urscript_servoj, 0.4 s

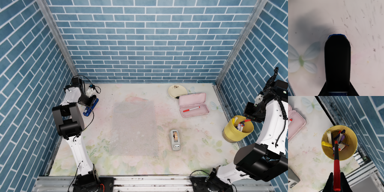R joints -35 86 100 -86 1 -3, 246 -475 262, 23 -18 -96, -54 -84 3, 11. L joints 16 126 105 -53 9 33, 478 417 66, 30 -7 -95, -31 -95 -2, 24. Camera -131 50 887, 64 0 -77, 0 -100 0
servoj([-0.6059, 1.5051, 1.7409, -1.5017, 0.0224, -0.0483]) # right
rq_move(224) # right
servoj([0.2869, 2.2002, 1.8344, -0.9221, 0.1567, 0.5748]) # left
rq_move(189) # left

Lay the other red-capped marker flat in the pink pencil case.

servoj([-0.5841, 1.4329, 1.7749, -1.5580, 0.0428, -0.0252]) # right
rq_move(255) # right
servoj([0.2842, 2.2439, 1.8029, -0.8561, 0.1970, 0.5906]) # left
rq_move(220) # left
